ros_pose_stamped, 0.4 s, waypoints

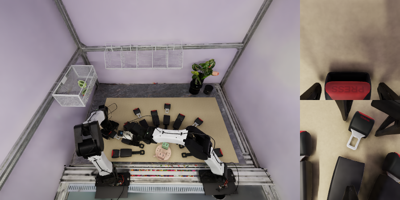R 227 222 61, 22 63 -75, 98 -14 17, 0. L 282 349 23, -6 -9 -99, 85 -52 0, 76. Camera -111 69 912, 61 0 -79, -3 -100 -2
right_pose: {position: {x: 0.2272, y: 0.2221, z: 0.0614}, orientation: {x: -0.687, y: -0.634, z: -0.314, w: 0.166}}
right_gripper: {position: 0.0000}
left_pose: {position: {x: 0.2823, y: 0.3489, z: 0.0234}, orientation: {x: 0.871, y: 0.489, z: -0.047, w: 0.025}}
left_gripper: {position: 0.0756}

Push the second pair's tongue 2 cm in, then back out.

right_pose: {position: {x: 0.2189, y: 0.2030, z: 0.0259}, orientation: {x: -0.703, y: -0.643, z: -0.268, w: 0.144}}
left_pose: {position: {x: 0.2800, y: 0.3474, z: 0.0222}, orientation: {x: 0.871, y: 0.489, z: -0.051, w: 0.024}}
left_gripper: {position: 0.0758}
